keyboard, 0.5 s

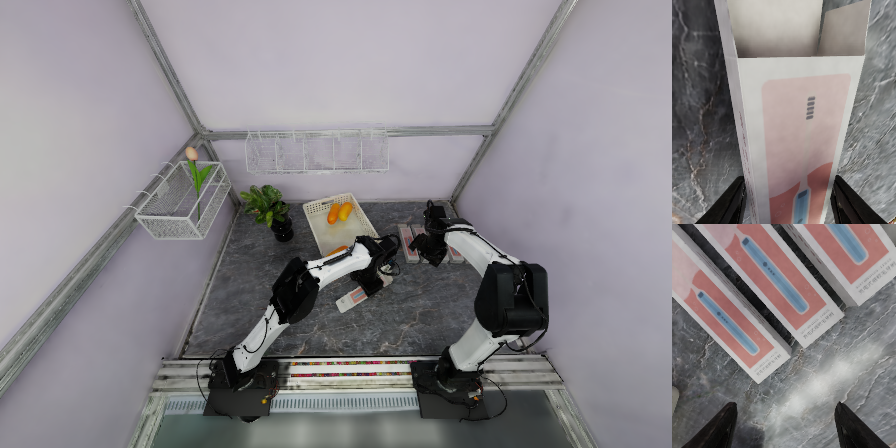R 332 700 419, 5 98 22, 73 11 -67, 72. L 111 750 306, 7 99 -10, 51 -12 -85, 56. Camera 791, 0 77 64, 100 0 0

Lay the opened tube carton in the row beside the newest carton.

R> d4 r3 s22 e9 j2 L> a2 r27 w3 i2 l3 z20
